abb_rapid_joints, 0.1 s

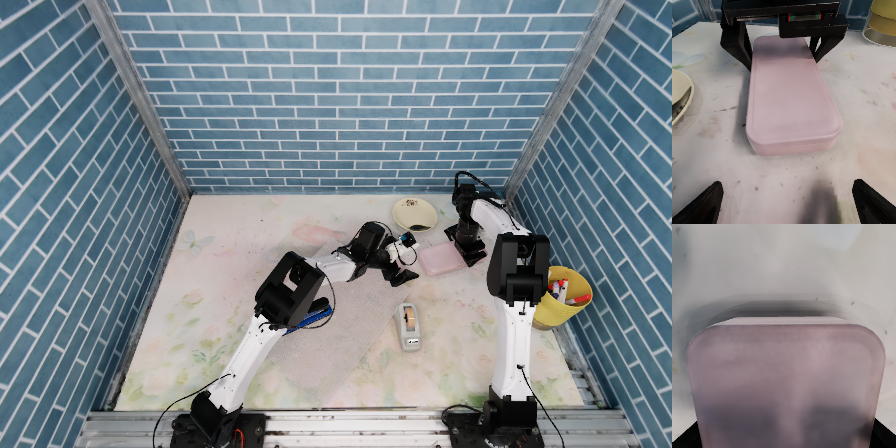R joints -2 138 116 -65 10 70, 477 -347 17, 4 -18 -98, -95 -31 1, 86. L joints -39 146 103 11 34 19, 433 -174 28, 19 -88 -44, -98 -21 1, 93. Camera -131 50 887, 64 0 -77, 0 -100 0
T_ROB_R: MoveAbsJ [-1.7,137.9,116.2,-64.9,10.5,69.5], vmax, fine, tool0;
T_ROB_R: g_MoveTo 85.5;
T_ROB_L: MoveAbsJ [-39.3,146.0,103.3,10.8,33.5,19.0], vmax, fine, tool0;
T_ROB_L: g_MoveTo 93.0;

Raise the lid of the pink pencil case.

T_ROB_R: MoveAbsJ [-1.2,136.9,114.5,-64.8,12.3,75.4], vmax, fine, tool0;
T_ROB_R: g_MoveTo 78.6;
T_ROB_L: MoveAbsJ [-39.6,146.4,104.6,10.0,33.6,18.6], vmax, fine, tool0;
T_ROB_L: g_MoveTo 93.4;
